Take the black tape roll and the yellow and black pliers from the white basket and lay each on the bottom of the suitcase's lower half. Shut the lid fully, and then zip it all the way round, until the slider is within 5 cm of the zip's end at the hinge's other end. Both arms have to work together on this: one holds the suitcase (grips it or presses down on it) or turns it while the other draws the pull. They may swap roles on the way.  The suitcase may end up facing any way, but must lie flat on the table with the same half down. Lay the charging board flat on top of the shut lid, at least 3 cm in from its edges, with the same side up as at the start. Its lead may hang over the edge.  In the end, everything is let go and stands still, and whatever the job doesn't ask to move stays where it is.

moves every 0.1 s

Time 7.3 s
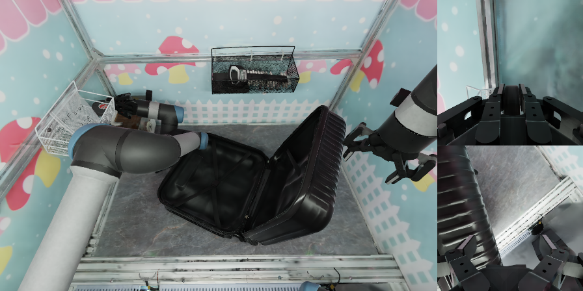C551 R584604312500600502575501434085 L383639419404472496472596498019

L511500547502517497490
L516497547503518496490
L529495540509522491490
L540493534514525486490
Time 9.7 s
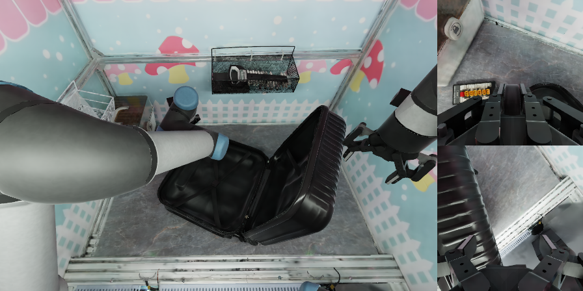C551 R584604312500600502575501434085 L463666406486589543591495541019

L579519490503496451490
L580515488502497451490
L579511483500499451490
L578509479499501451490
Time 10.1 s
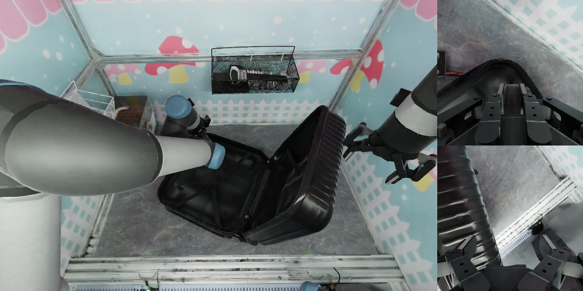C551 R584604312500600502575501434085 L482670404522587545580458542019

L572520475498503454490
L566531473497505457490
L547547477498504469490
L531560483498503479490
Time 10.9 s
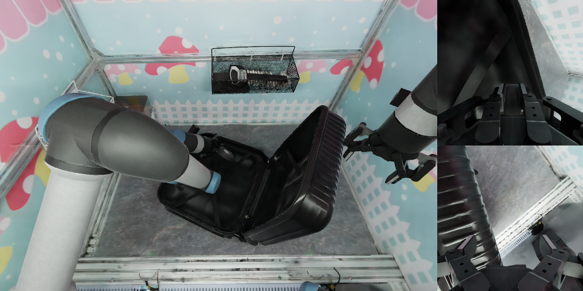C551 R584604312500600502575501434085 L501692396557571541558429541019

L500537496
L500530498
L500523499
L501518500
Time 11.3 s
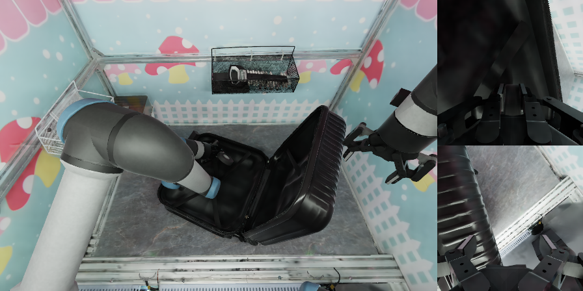C551 R584604312500600502575501434085 L500699396558571541557429541019

L501512500
L501508500
L501505500
L501503500
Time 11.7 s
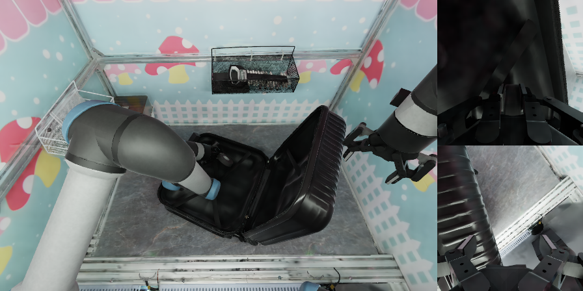C551 R584604312500600502575501434085 L501702396558570541557429541019

hold
hold
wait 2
L500501499500500500523
L500501499500500500523
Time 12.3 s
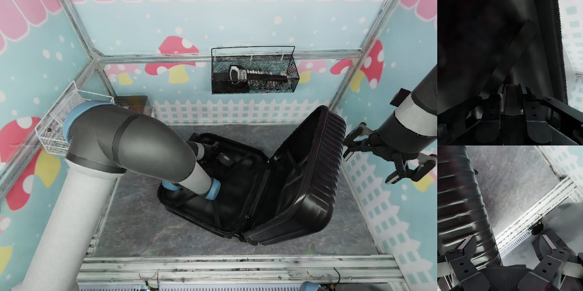C551 R584604312500600502575501434085 L501702396558570541557429541019

L498500500500500500523
L497499501499500500523
L489495504499500500519
L481490507
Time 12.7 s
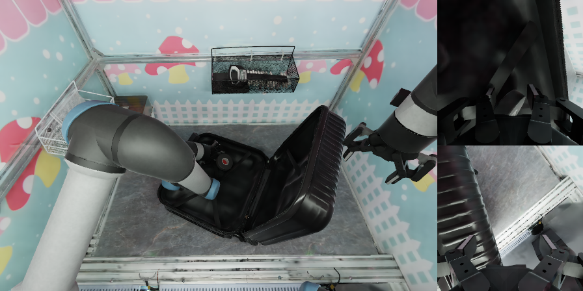C551 R584604312500600502575501434085 L500702396558571541557429542042

L474477510
L468465511
L469446505500501502500
L470431499499502503500
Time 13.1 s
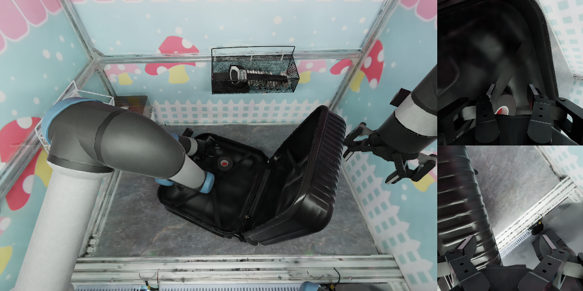C551 R584604312500600502575501434085 L493695398557571540558430542042

L461420489497505507500
L451412481495507510500
L437414473493509513500
L426418467491511515500
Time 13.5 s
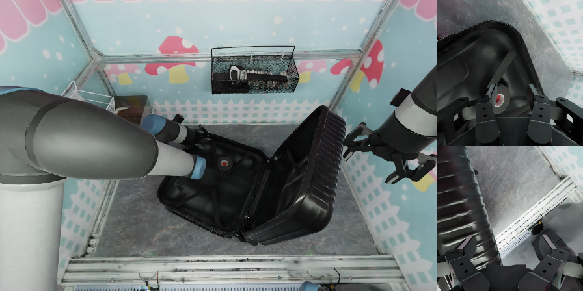C551 R584604312500600502575501434085 L482676395554577535565436541042

L420424463491513516500
L417429461491514516500
L418431460493514516500
L419432460494514516500
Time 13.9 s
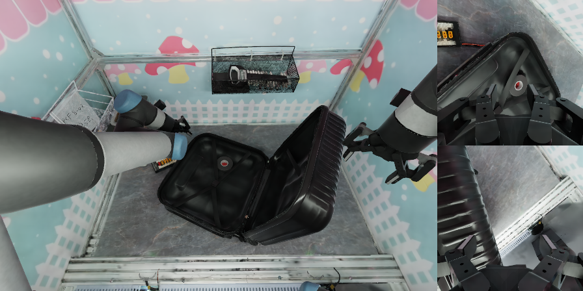C551 R584604312500600502575501434085 L462659386546586523577449538042

L420430462496514516500
L422428463498515517500
L422426465498515518500
L423425465499516519500
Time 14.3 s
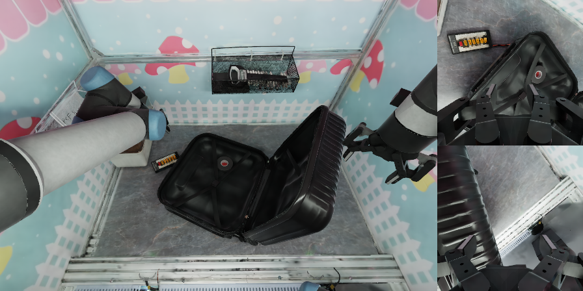C551 R584604312500600502575501434085 L443643378535592516588462529042

L423424466498517520500
L424423465497518521500
L425424464496518521500
L425425464495519521500
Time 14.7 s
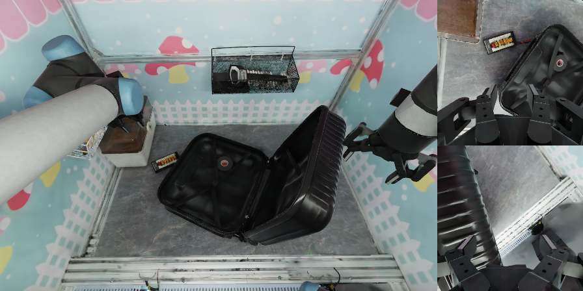C551 R584604312500600502575501434085 L425625370521597509596478516042

L427431464494518520500
L429437465494518518500
L434450470494515515500
L438461474495513513500
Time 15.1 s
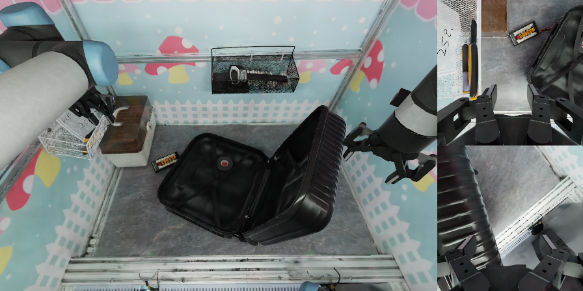C551 R584604312500600502575501434085 L408611362506600502600494503042

L445477480496509509500
L451489486497506506500
L462499491499503503500
L471505496
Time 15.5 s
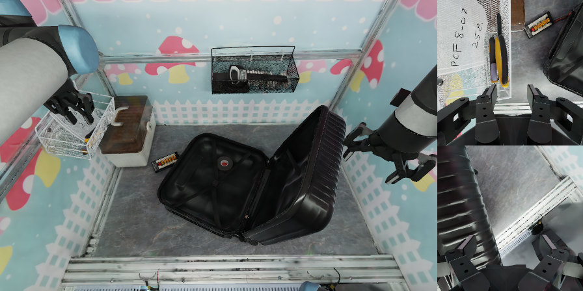C551 R584604312500600502575501434085 L396608358500600499600500497042

L484506499
L494504501
L499503501
hold
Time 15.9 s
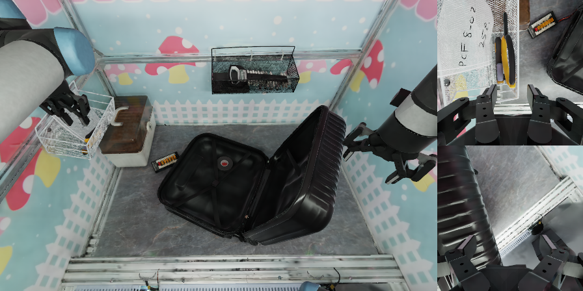C551 R584604312500600502575501434085 L393609358500600500600500497042

hold
hold
hold
L502512500500500500487
L503523501500500500487
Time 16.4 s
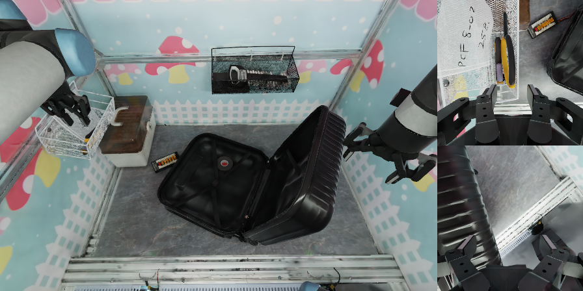C551 R584604312500600502575501434085 L393610358500600500600500497042

L504534501500500500487
L505541502
L504538501
L503533501
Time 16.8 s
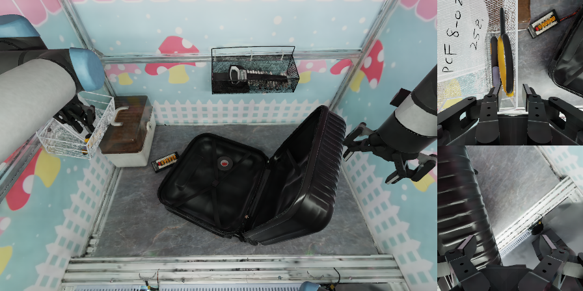C551 R584604312500600502575501434085 L394618359500600500600500497029

L502526501
L501521500
L500513500
L500506500
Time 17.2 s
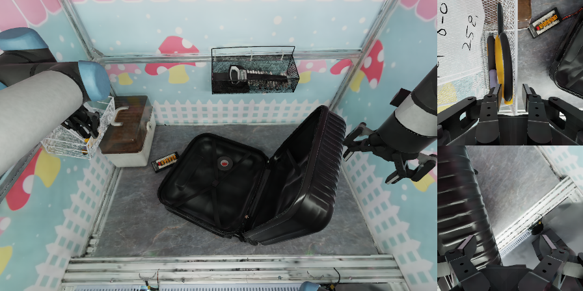C551 R584604312500600502575501434085 L395624359500600500600500497029

L500502500
hold
hold
hold
L501500500500500500489
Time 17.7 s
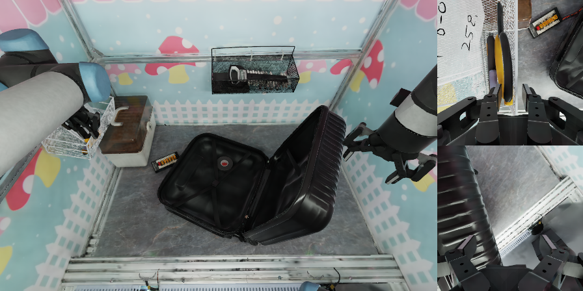C551 R584604312500600502575501434085 L395624359500600500600500497029

L501500500500500500489
L502499500500500500489
L502499500
L503497500
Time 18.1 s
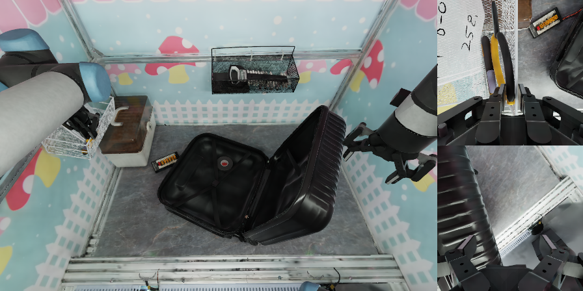C551 R584604312500600502575501434085 L395624359500600500600500497018

L504495500
L504493500
L505491500
L505490501
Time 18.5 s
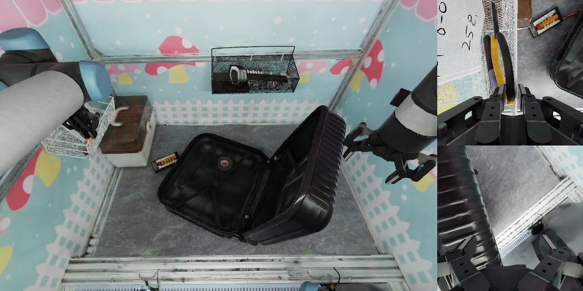C551 R584604312500600502575501434085 L395623359499600499600501497018

L505489501
L505490501
L504492501
L504494501
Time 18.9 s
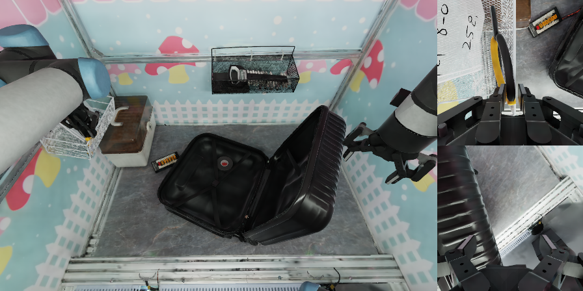C551 R584604312500600502575501434085 L395622359499600499600501497018

L503495501
L503495501
L503496501
L503496501
L503496501
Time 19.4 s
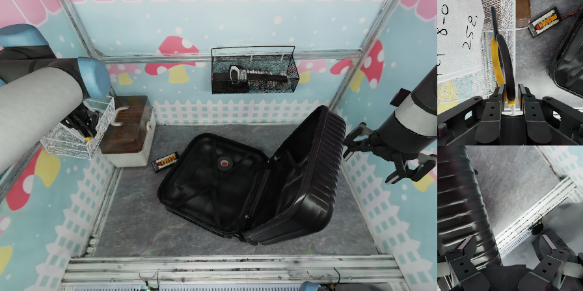C551 R584604312500600502575501434085 L395622359499600499600501497018

L500495501501500499482
L498494501501500499482
L498493501501500499482
L498492501
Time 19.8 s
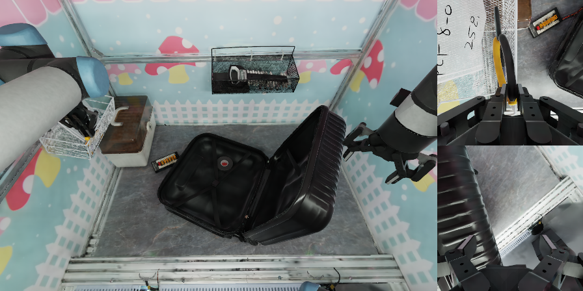C551 R584604312500600502575501434085 L395621359499600499600501497013

L500500500500500500487
L500500500500500500488
L500501500500500500488
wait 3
L501488500
L501475500
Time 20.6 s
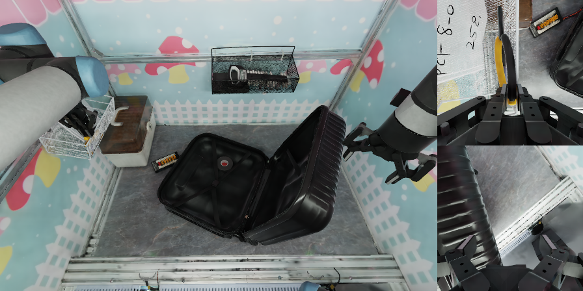C551 R584604312500600502575501434085 L394621359499600499600501497012

L501456500
L501441500
L502430499
L503424499
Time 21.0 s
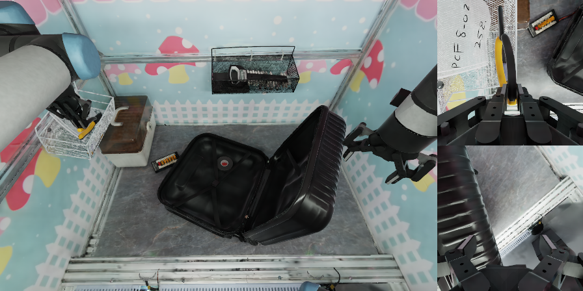C551 R584604312500600502575501434085 L395609359499600498600501497012

L517434499500500496490
L529446499499501492490
L559482498497501482490
L585513496494502473490
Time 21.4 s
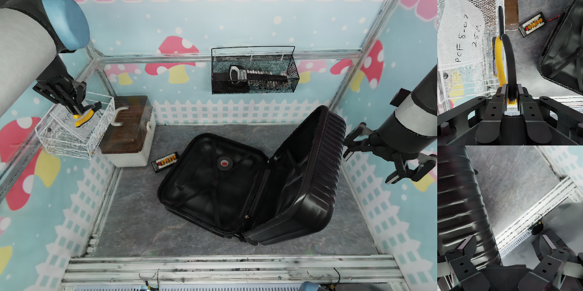C551 R584604312500600502575501434085 L401598358506600497600494497012

L598539494493502467490
L602556492492502464490
L599562491492502464490
L595564490492503466490
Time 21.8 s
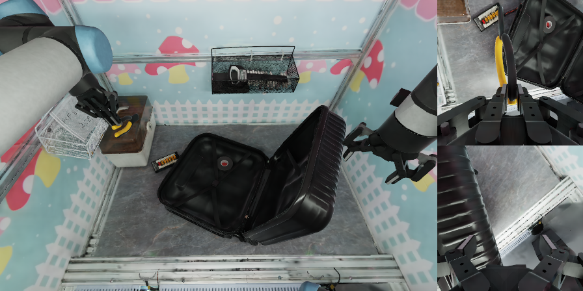C551 R584604312500600502575501434085 L425610357533594490594466496012

L593563489493503468490
L591563488493504470490
L590562488494505472490
L590561488495507474490
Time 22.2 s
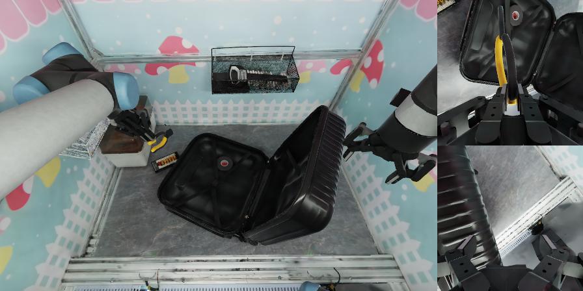C551 R584604312500600502575501434085 L447625354556581483582443496012

L591559489496508475490
L593557489498509476490
L594555490499510477490
L595553490500511478490
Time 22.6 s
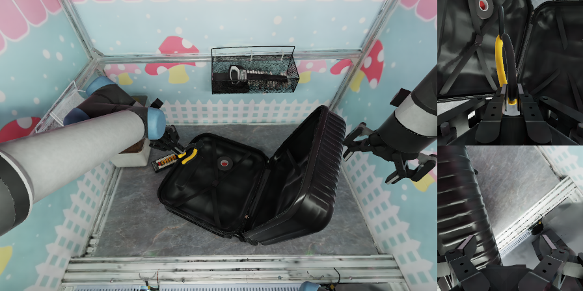C551 R584604312500600502575501434085 L470639352569568477569428493012

L594553488501512479490
L593554486501513479490
L588559483501513481490
L583564481501513482490
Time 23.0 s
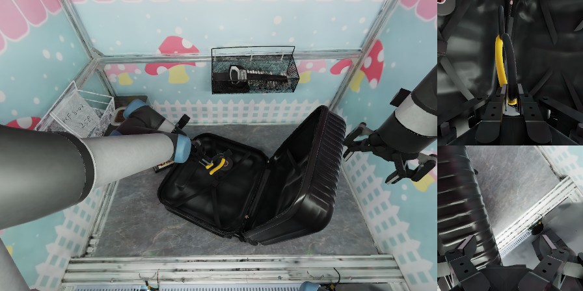C551 R584604312500600502575501434085 L492653349577556470554417486012

L569572480501511484490
L556579480501509487490
L537580484501506491490
L521579489501503495490
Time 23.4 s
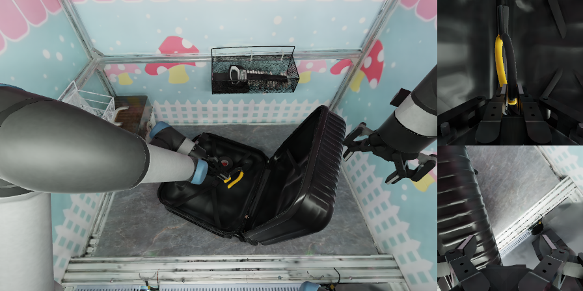C551 R584604312500600502575501434085 L506671345580548464544412481012

L509570494500502497490
L502561497
L499547499500500500490
L499536501
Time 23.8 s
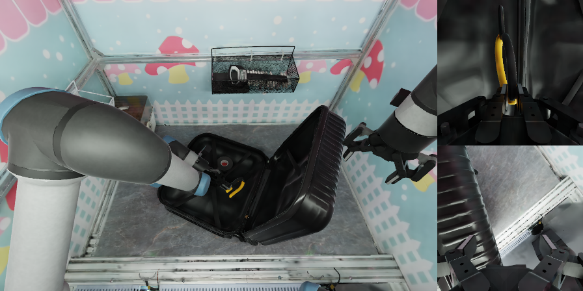C551 R584604312500600502575501434085 L508686344580546463542411481012

L499525502
L499517502
L499514502
L499512502
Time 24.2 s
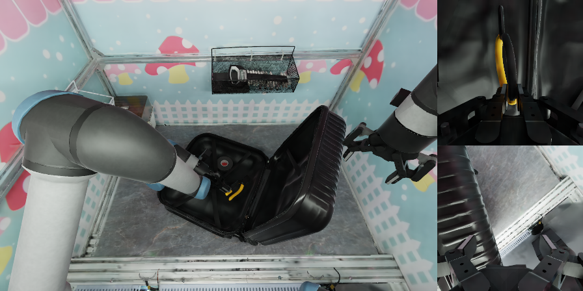C551 R584604312500600502575501434085 L508692343580547463543412481012

L499512502
L499512502
L499509502
L499505502
